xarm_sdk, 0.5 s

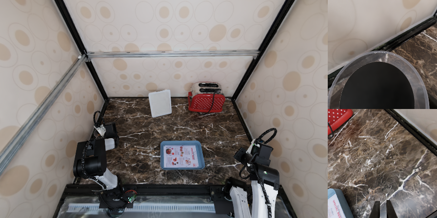R 158 -363 173, 60 -21 -77, -56 -80 -22, 9. L 340 472 60, 48 69 -54, 81 -58 -1, 93. Camera -125 48 884, 64 1 -76, 0 -100 0
right.set_servo_cartesian([158.0, -362.6, 173.1, -164.0, -37.0, -45.0])
right.set_gripper_position(82)
left.set_servo_cartesian([340.3, 471.5, 59.7, -178.4, -57.3, 53.1])
left.set_gripper_position(846)

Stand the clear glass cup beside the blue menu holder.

right.set_servo_cartesian([158.2, -362.6, 173.2, -164.0, -37.0, -45.0])
right.set_gripper_position(73)
left.set_servo_cartesian([342.2, 472.2, 60.2, -178.7, -57.2, 52.6])
left.set_gripper_position(848)
